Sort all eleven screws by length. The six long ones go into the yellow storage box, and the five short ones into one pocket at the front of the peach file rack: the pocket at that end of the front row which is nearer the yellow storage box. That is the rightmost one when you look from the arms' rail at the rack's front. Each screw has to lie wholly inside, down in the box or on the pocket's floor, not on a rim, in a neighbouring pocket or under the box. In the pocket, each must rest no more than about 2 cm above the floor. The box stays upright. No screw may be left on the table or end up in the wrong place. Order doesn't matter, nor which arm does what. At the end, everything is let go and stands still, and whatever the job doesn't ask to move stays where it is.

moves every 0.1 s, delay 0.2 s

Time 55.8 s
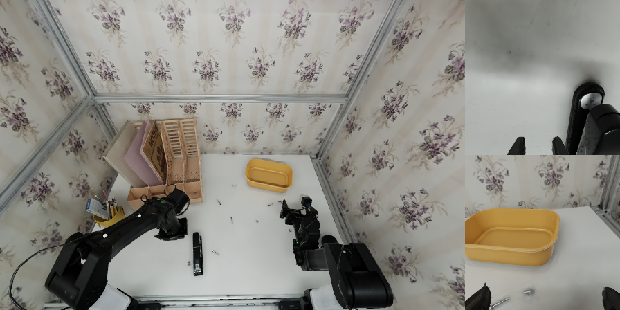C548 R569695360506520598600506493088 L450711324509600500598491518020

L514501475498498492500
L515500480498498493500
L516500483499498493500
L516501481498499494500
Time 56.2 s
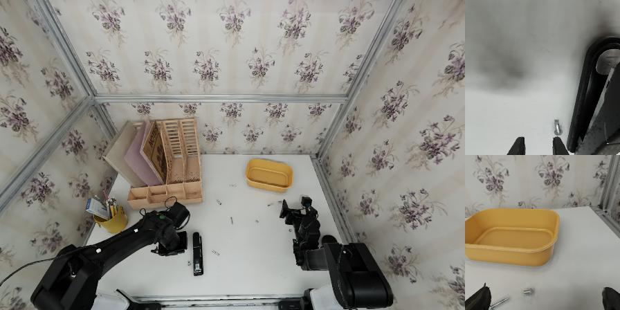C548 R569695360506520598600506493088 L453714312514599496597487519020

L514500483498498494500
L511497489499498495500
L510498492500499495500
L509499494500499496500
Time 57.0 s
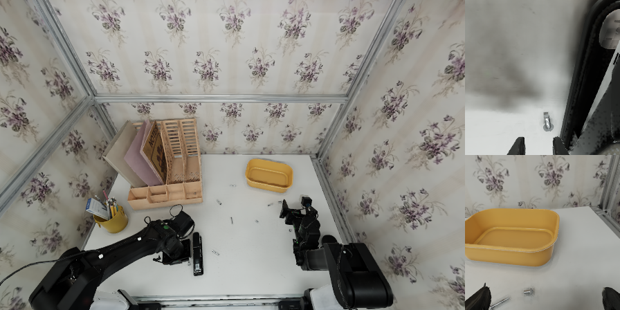C548 R569695360506520598600506493088 L457718306517598494596484521020

L507500494499500497500
L506498496499500497500
L504497496499500497500
L503497496
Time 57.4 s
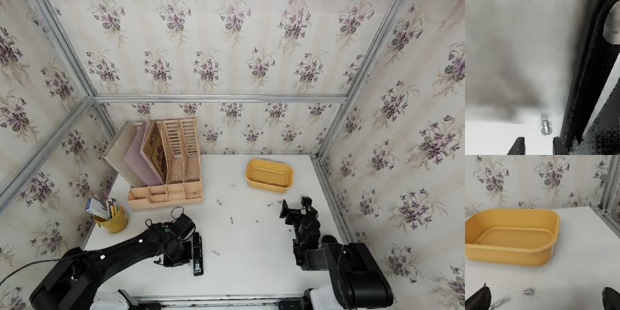C548 R569695360506520598600506493088 L458719305518598495596483522020

L503497496
L503497496
L502497496
L502497497
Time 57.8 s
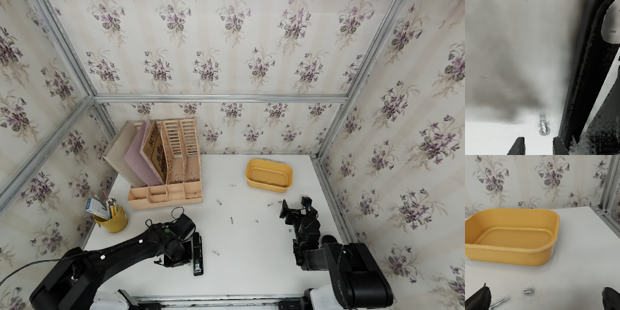C548 R569695360506520598600506493088 L459720305519598494596483522020

L501498498
L501498499
hold
hold
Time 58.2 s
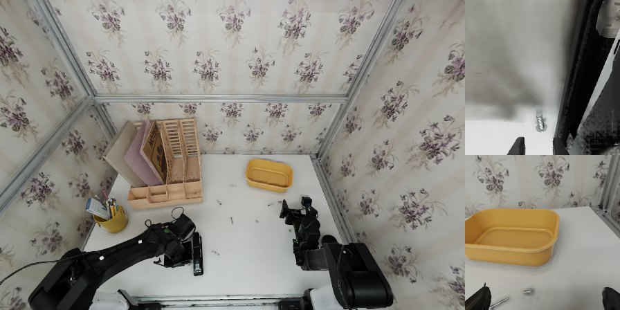C548 R569695360506520598600506493088 L459719305521598494596481522020

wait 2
L500502500500494501500
L501503500500488501500
L501504500500483501500
L501504502501480500500
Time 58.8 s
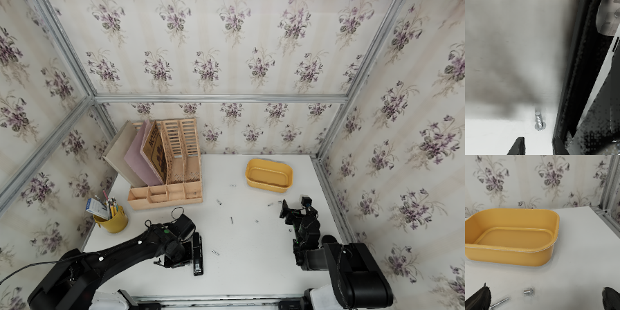C548 R569695360506520598600506493088 L460719304521598494595481524020

L502508504502484500500
L502512505502490500500
L502511507502494500500
L501510507502497501500
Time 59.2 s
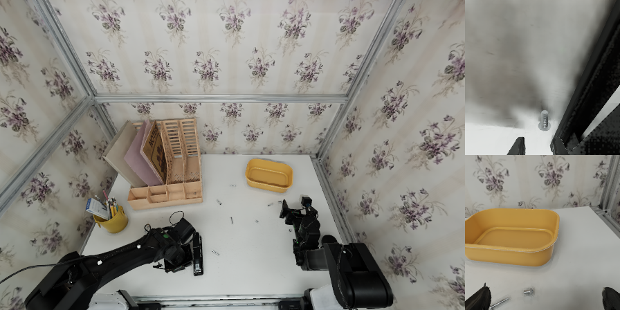C548 R569695360506520598600506493088 L460721302522597495591481538020

L501508506
L500507505
L499506504501499502495
L498506503501499502495
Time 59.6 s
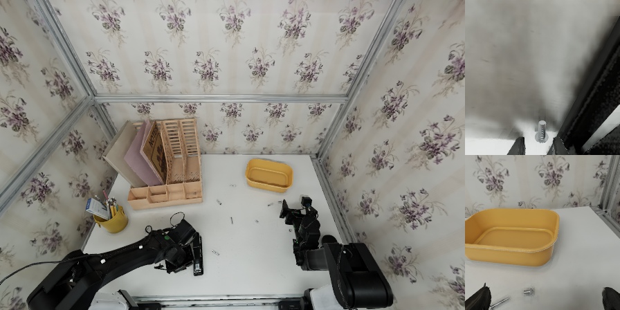C548 R569695360506520598600506493088 L461722303523597497589480541020

L497505502500499502494
L497505502500500502494
L498504502500500502495
L499503502501500501495
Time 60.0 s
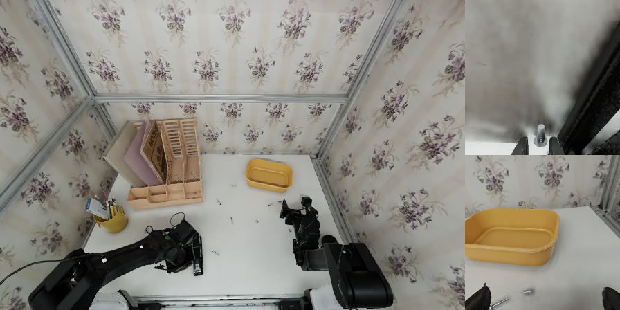C548 R569695360506520598600506493088 L461723303523597497589480541013

L499502502501500501495
L499502502501500501495
L499502502501500501495
L499502502501500501495
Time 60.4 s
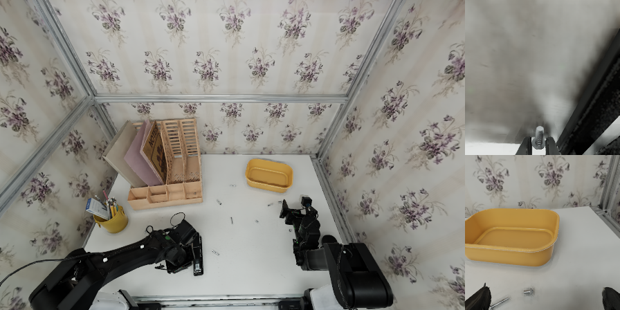C548 R569695360506520598600506493088 L460723303522597497589481541009

L499497502501500501507
L498491502
L497478502
L495465502
L498467502
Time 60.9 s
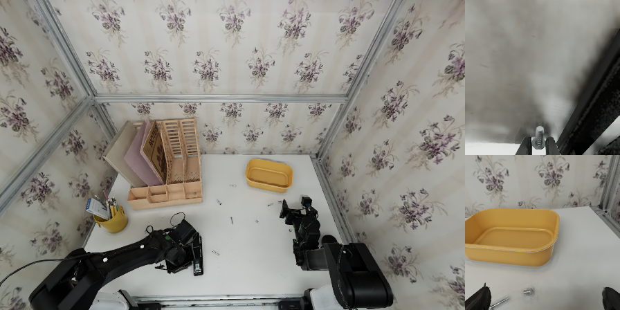C548 R569695360506520598600506493088 L460723304522598498589481541009

L498476499
L496489496
L496493496
L498492498
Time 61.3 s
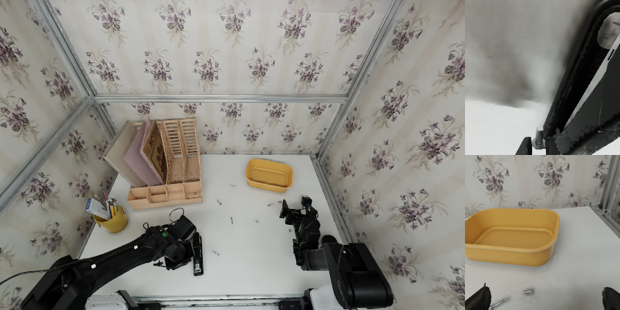C548 R569695360506520598600506493088 L460717305522598500589480541009

L499492499
L500492500
L502493501
L502495501
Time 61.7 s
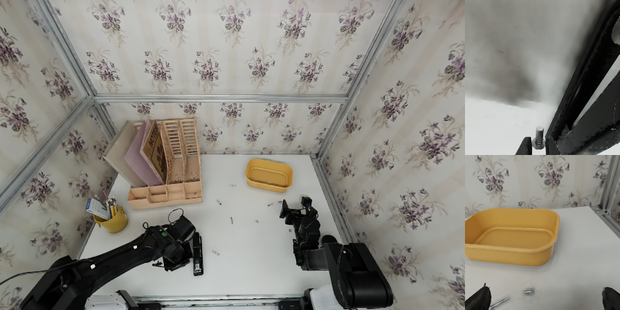C548 R569695360506520598600506493088 L459716304520598498589483541009

L501498500
hold
hold
hold
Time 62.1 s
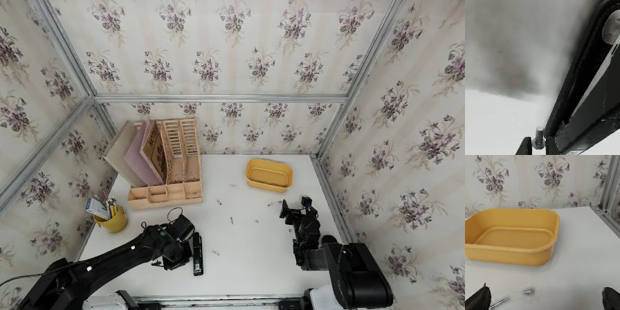C548 R569695360506520598600506493088 L459715304521598499589482541009

L499494504
L496487509501500500500
L492482520503501501500
L488481527505503503500
L486484532505504505500
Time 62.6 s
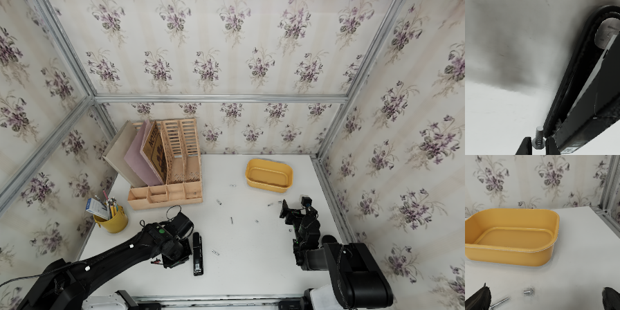C548 R569695360506520598600506493088 L459712306522598500589481541009

L486489534504505507500
L488495536504506508500
L489498538504507508500
L492499540504507508500
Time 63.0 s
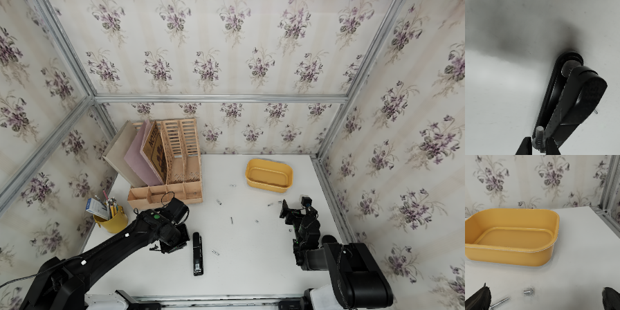C548 R569695360506520598600506493088 L456705318521598506590479539009

L494500541505507508500
L496502542505507508500
L496503542505506508500
L497504543504506508500
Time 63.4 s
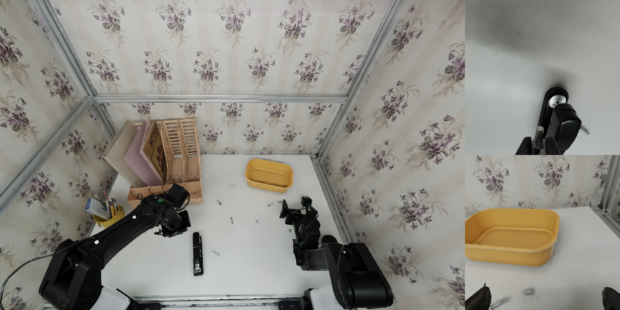C548 R569695360506520598600506493088 L455703331516598510592481533009

L497505543504506508500
L497506543504506509500
L497507543503505509500
L497507543503505509500
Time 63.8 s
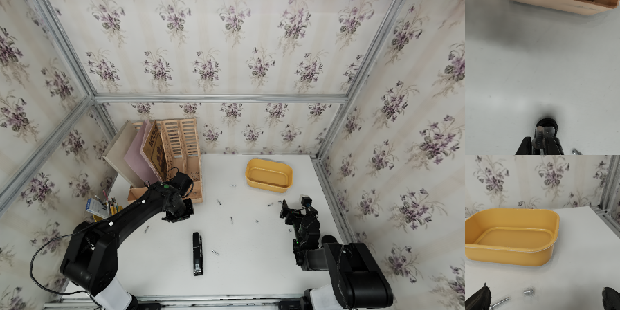C548 R569695360506520598600506493088 L455702345512598514595484527009

L497508543503505509500
L496510541502505509500
L496512541502505510500
L497518540502506510500
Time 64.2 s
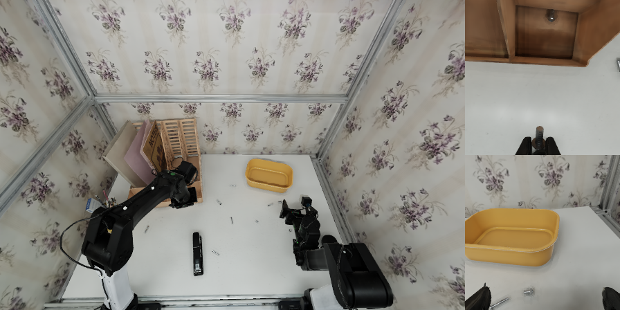C548 R569695360506520598600506493088 L456702360508598519597488522009

L497521536501505510500
L497520525500504508500
L496522518500503507500
L495523513500502506500
